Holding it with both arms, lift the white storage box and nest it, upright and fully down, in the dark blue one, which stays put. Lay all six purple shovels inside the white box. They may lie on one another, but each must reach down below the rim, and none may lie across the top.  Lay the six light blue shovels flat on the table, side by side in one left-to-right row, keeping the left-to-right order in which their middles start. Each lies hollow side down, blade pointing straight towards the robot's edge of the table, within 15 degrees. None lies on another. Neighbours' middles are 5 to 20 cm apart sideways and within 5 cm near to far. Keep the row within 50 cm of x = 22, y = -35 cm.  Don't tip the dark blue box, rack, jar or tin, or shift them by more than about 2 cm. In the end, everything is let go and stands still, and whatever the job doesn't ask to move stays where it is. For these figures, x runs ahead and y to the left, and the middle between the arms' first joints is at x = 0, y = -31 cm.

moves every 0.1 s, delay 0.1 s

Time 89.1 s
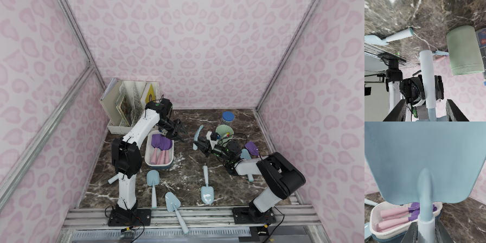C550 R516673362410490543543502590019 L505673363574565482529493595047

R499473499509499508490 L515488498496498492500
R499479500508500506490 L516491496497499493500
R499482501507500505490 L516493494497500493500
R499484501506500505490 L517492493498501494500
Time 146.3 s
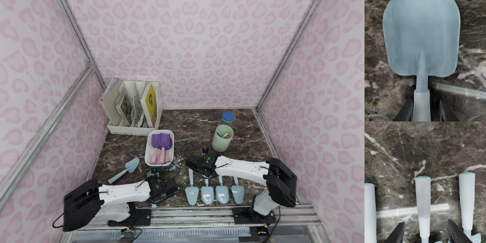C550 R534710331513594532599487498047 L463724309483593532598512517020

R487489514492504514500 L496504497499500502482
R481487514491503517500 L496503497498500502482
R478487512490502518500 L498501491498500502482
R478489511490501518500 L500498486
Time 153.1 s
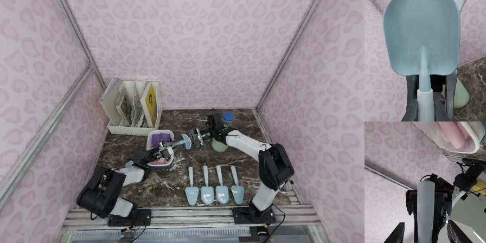C550 R499669354405522478531557424047 L499662349591480535540559430020

R499498502
R499498502
R488501498
R477505494
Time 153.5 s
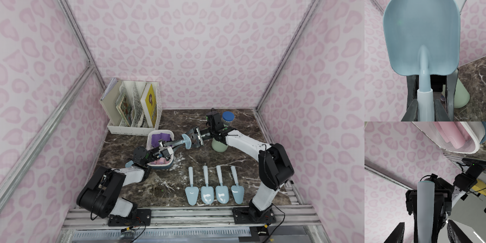C550 R499669354405521478531557424047 L499661350591480536540559430020

R471507493
R472508495
R484507502500504500496
R493505506500505500500
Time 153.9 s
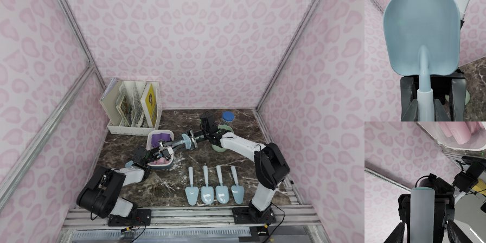C550 R490670350406521475533558425046 L499661350591480536541559430020

R498504506500505500500
R499505505500504499500
R500505504500504499500 L501501499
R500505504501504499500 L501501498
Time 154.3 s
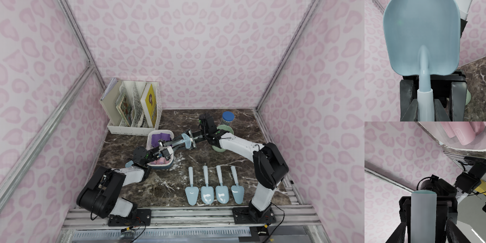C550 R490670351405521476531557424044 L499661350591480537541559431020

R501504503501503499460 L501501498
R502503501500501500460 L501501498
R501501500499500500478
R501501499499500500478
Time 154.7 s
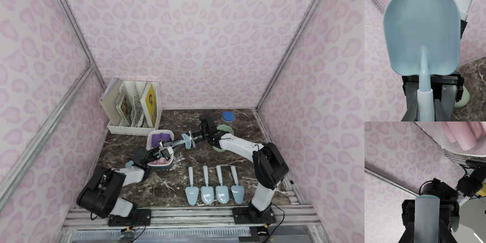C550 R490671352405521479530558424024 L499662350591480536541559430020

R501500499500500500478
hold
R502500499 L500499499501500499526
L500499499501500499526
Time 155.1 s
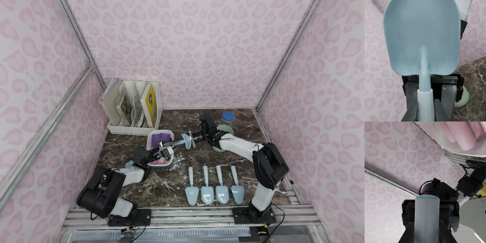C550 R490671352405521479530558424024 L499662350591480536541559430023

R503499500 L496500498501500499521
R503496501 L493504498
R507495501 L481509494
R511494501 L470511490
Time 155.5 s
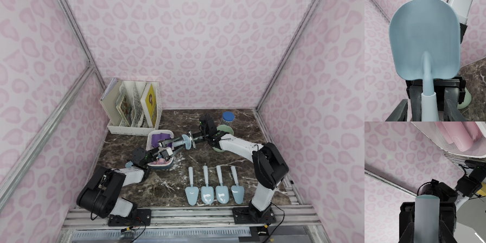C550 R490672352405522479530557423024 L497662349591479536541560432044

R513498496505500496490 L469517501494496502500
R513502488508500492490 L475519511492493504500
R510502483510499491490 L483519517491492504500
R509504481512499490490 L481524524489489505500
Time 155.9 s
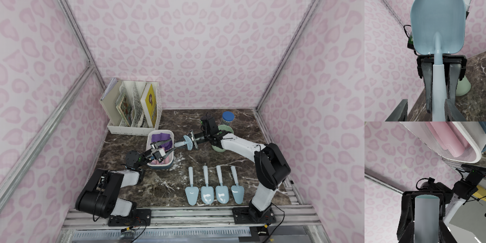C550 R494674352406528481532558425024 L488666351588482543545558432044

R507508478513499488490 L477527530488486506500
R506510479512499488490 L475526531488485506500
R506510479512499487490 L471524534489483506500
R506510481513498486490 L469520535490482507500
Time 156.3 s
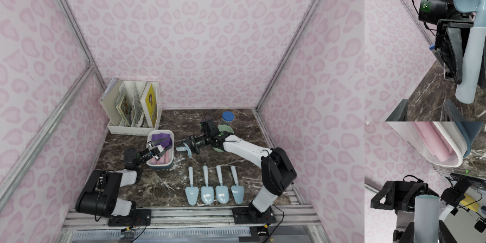C550 R495677346410540484540562433024 L481673358583492555551553432044

R506509482512498487490 L468516534492482507500
R506510483513498487490 L466513533492481507500
R506510484513498487490 L463512532493481507500
R505509485513497488490 L463510530493482507500
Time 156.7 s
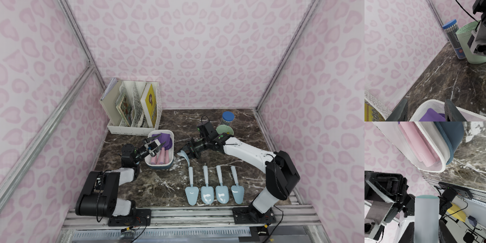C550 R495681340416553487549564441024 L471677367572500569559552438044

R504510486513497487490 L461510529493482508505
R504512487513496487490 L459509527492482508505
R504510488513496488490 L461508523493483508500
R503510490514496487490 L459510521492483509500
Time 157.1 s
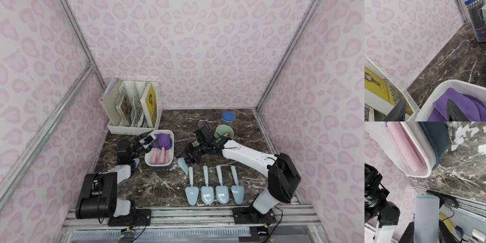C550 R495686336424565490560563450024 L459679375559509580566553446048

R502510491514496487490 L457512518490483510500
R502508492513496488490 L460511516491484509500
R500509494514496488490 L459513512489484510500
R498511496515495487490 L458517509487484510500
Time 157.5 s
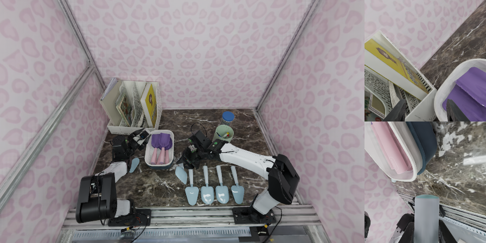C550 R495691332433574495570560460024 L447682379544520587569554452048

R498509498513496489490 L464515506488487509500
R496512499513496487490 L463519502486487509500
R496516500514496485490 L463523497483488510500
R495513501511496488490 L469519497486490508500
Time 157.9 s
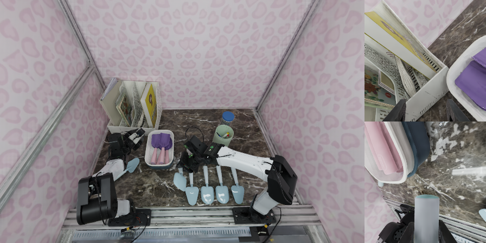C550 R494696329443582501578555472024 L436687381530534589571554455048

R496514500512496486490 L470522492483491509500
R497515501514497485490 L471527487480491510500
R497510502512497488490 L476521489484493508500
R498512500512497486490 L477525483481494508505
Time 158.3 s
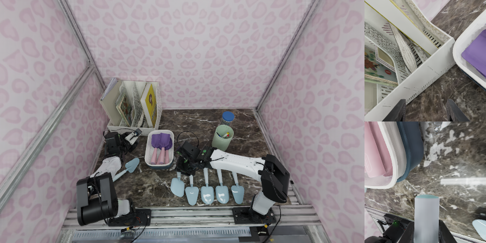C550 R493701326453588507586547482024 L428693378519550585571552453048

R500513503514498484490 L477530478478495508505
R500509505512499487490 L481523482482496506500
R500510502513498486490 L482525477480497506500
R503510504514498484490 L483530471476497506500
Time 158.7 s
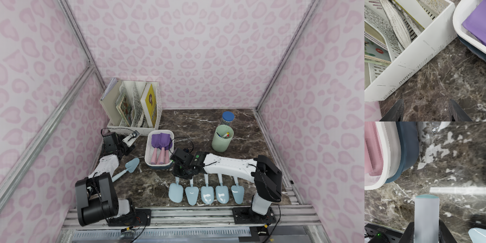C550 R492706326464592515592538489024 L423699373512564576570548448053

R502506506512499487490 L487525476480498505500
R502507505513498485490 L487527470478499505500
R505508506515499483490 L487529464475499505500
R503505506512499486490 L488522471479499503500
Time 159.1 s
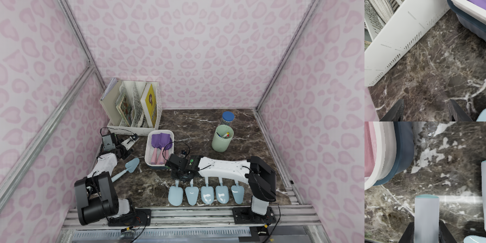C550 R492709326475593525596528495024 L419706366507577563569542441053

R504508506513499485490 L489521466478500503500
R506508509515499483490 L488520459475500503500
R505506509513499486490 L490516465479501503500
R503511510513498485490 L490515460477501503500
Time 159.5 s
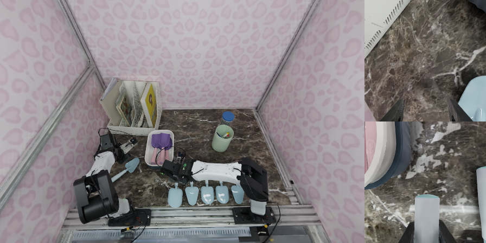C550 R492713326485593535599516499024 L415710358504587548569533435053

R504514513514498483490 L490513454475501502500
R502512514513499485490 L490511459478501502500
R502515511509499488490 L489508455477500501500
R503514510506499493490 L490506452476501501500
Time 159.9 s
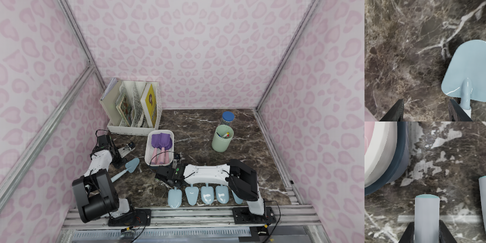C550 R491719328495590543600505502024 L412712348501594533568523431053

R501513510505500495490 L489504452476500500500
R501512509504500496490 L491502455478500500500
R503511507503500496490 L494502459481500499500
R504509506503500496490 L496500464483500499500
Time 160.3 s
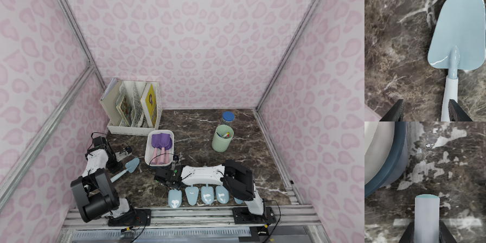C550 R491722329496590544600503503024 L407713338498598518569514429053

R505508505503500496490 L497499468485500498500
R506509505503501496490 L498498473487501498500
R508509505502501495490 L499499476489501498500
R508509504502501495490 L500499478490501498500
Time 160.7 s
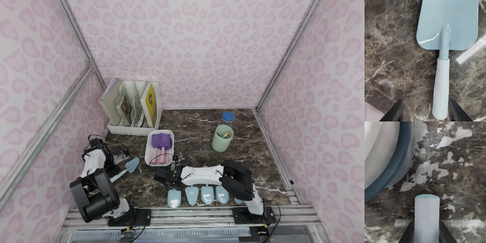C550 R490723329494589545600505503024 L405712333497599510569509429053

R508508504502501495490 L500499479490500498500
R508508503502501495490 L500498479490500498500
R508509504502501495490 L501498481491500498500
R508508504502501495490 L502498484492500497500
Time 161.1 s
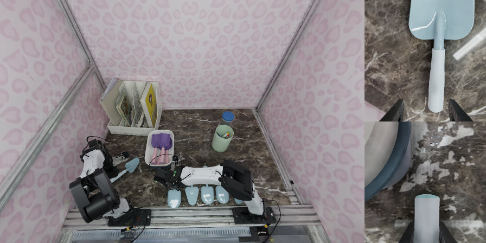C550 R490723329494589545600505503024 L404712330497600506570506429053

R508507504502501495490 L503498486493500497500
R508506503502501495490 L503498488494501497500
R508506503502501495490 L503498489494501497500
R508505503502500495490 L503499489494501497500
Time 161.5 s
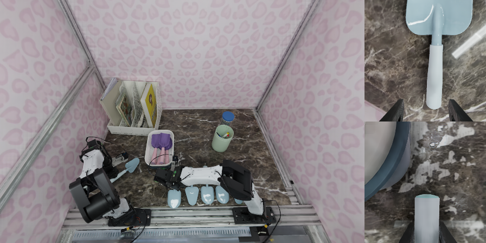C550 R490724330495589546600504503024 L404712329497600505570505429053

R507503502501500496490 L504499489494500497500
R505501501 L504500490495500497500
R503501500 L504500492496500498500
R502501500 L502500495497500499500
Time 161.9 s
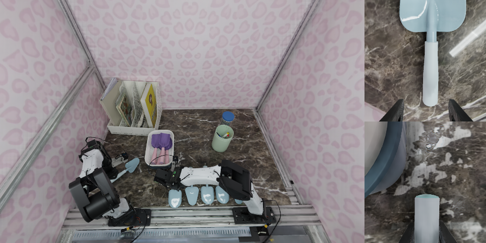C550 R491725330497588547600501503024 L404712327499600501570501428053

L501500498
hold
hold
hold
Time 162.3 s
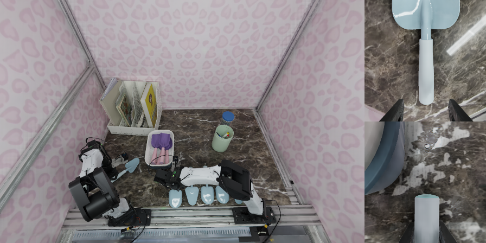C550 R491725330498588547600501504024 L405712326499600499570500428053

hold
R500500500500500500518 L500514502
R500500500500500500518 L501529502
R500497498500500500522 L501538502
R500494497499500500507 L501538501
R499482493500500501505 L498528505503500501500
